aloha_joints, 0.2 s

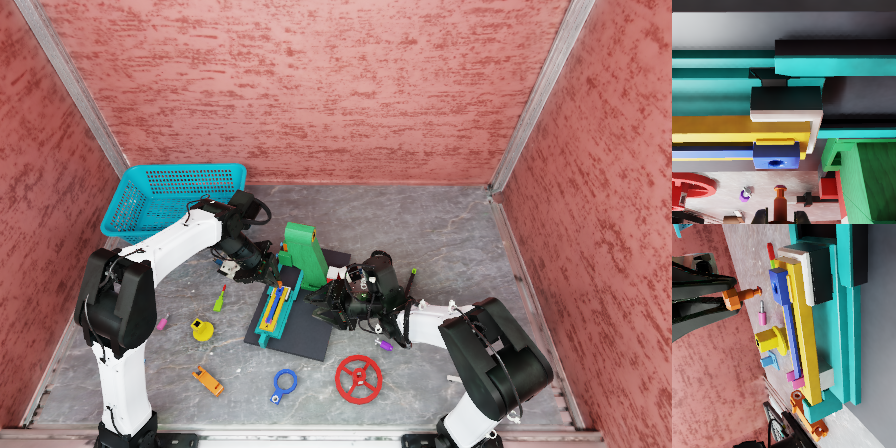R joints 28 93 36 25 -47 76, 274 -23 104, 17 91 -39, -24 -35 -91, 44. L joints -22 116 93 -61 31 -100, 341 73 95, -12 -50 -86, 97 -24 1, 13. Camera -123 -66 882, 63 -1 -78, 0 -100 1
[-0.378, 2.021, 1.621, -1.063, 0.538, -1.746, 0.13, 0.493, 1.629, 0.624, 0.432, -0.813, 1.320, 0.46]

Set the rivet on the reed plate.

[-0.378, 2.025, 1.602, -1.048, 0.521, -1.750, 0.10, 0.493, 1.629, 0.624, 0.432, -0.813, 1.320, 0.46]
